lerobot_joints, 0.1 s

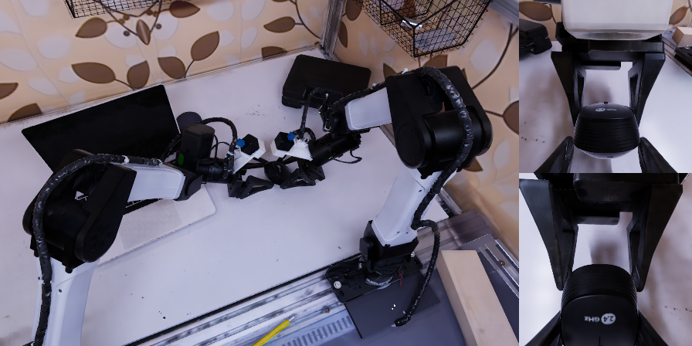R joints -8 97 44 -32 -51 -84, 277 -211 48, 16 76 -63, 98 -21 -2, 58. L joints -45 133 78 21 52 26, 286 -169 56, -20 -92 -35, -98 20 3, 56. Camera -117 3 715, 52 -20 -83, -36 -93 0
{"right_j1.pos": -8.1, "right_j2.pos": 97.3, "right_j3.pos": 44.1, "right_j4.pos": -32.2, "right_j5.pos": -50.6, "right_j6.pos": -83.6, "right_grip.pos": 62, "left_j1.pos": -45.1, "left_j2.pos": 133.5, "left_j3.pos": 78.2, "left_j4.pos": 21.1, "left_j5.pos": 51.6, "left_j6.pos": 25.6, "left_grip.pos": 61}

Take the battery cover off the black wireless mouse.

{"right_j1.pos": -8.1, "right_j2.pos": 97.2, "right_j3.pos": 44.1, "right_j4.pos": -32.2, "right_j5.pos": -50.5, "right_j6.pos": -83.6, "right_grip.pos": 18, "left_j1.pos": -45.7, "left_j2.pos": 133.2, "left_j3.pos": 78.6, "left_j4.pos": 20.4, "left_j5.pos": 50.3, "left_j6.pos": 25.6, "left_grip.pos": 51}
